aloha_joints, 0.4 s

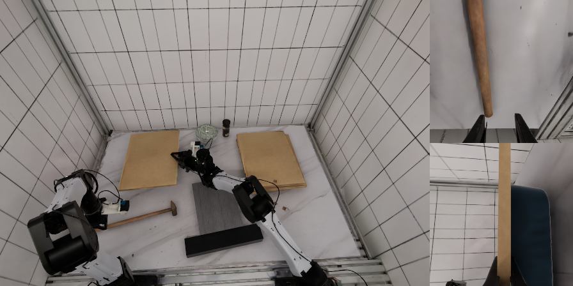R joints 39 161 120 37 -24 87, 516 204 86, 45 89 -7, 1 -8 -100, 10. L joints 31 92 60 -67 -2 103, 196 427 77, -14 -4 -99, -94 -30 15, 31. Camera -113 1 919, 65 1 -76, 2 -100 0
[0.535, 1.600, 1.046, -1.165, -0.039, 1.790, 0.33, 0.687, 2.808, 2.093, 0.644, -0.411, 1.511, 0.11]

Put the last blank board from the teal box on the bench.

[0.535, 1.599, 1.044, -1.165, -0.042, 1.793, 0.34, 0.685, 2.750, 2.057, 0.685, -0.409, 1.522, 0.00]
